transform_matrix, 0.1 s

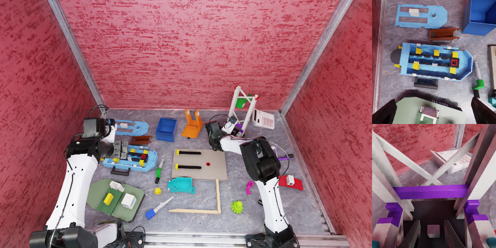R 534 -210 66, 68 -61 -40, -67 -74 -2, 31. L 298 334 229, 53 0 -85, 1 -100 0, 97. Camera -122 37 898, 65 1 -76, 2 -100 1
right matrix: 0.279 -0.674 0.684 0.534 -0.284 -0.738 -0.612 -0.210 0.917 -0.024 -0.397 0.066; gripper: 0.031
left matrix: 0.846 0.006 0.533 0.298 0.004 -1.000 0.004 0.334 0.533 -0.001 -0.846 0.229; gripper: 0.097

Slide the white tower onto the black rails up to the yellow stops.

right matrix: 0.318 -0.663 0.678 0.536 -0.279 -0.749 -0.602 -0.211 0.906 0.003 -0.423 0.045; gripper: 0.000
left matrix: 0.847 0.005 0.532 0.298 0.004 -1.000 0.003 0.334 0.532 -0.001 -0.847 0.229
